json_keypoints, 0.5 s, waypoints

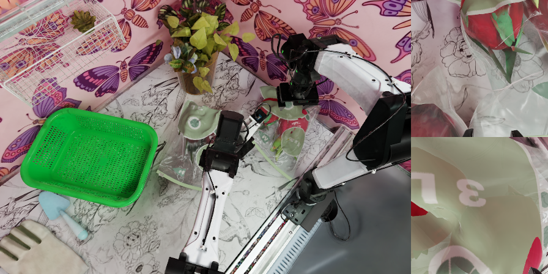R 213 -466 120, -12 -9 -99, -73 -66 15, 67. L 272 -296 99, 7 -75 -65, -99 4 -16, 25. Camera 163 7 749, 27 -29 -92, -73 -69 1
{"right": {"points": [227.2, -455.4, 239.0, 244.8, -437.7, 113.9, 181.2, -495.2, 126.9]}, "left": {"points": [263.6, -205.4, 177.3, 250.0, -294.7, 95.1, 294.7, -296.6, 102.3]}}

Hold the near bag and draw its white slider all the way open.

{"right": {"points": [228.6, -451.9, 211.7, 239.0, -425.9, 87.5, 176.0, -482.5, 99.8]}, "left": {"points": [262.6, -204.6, 176.8, 254.9, -293.3, 94.6, 287.7, -294.7, 99.7]}}
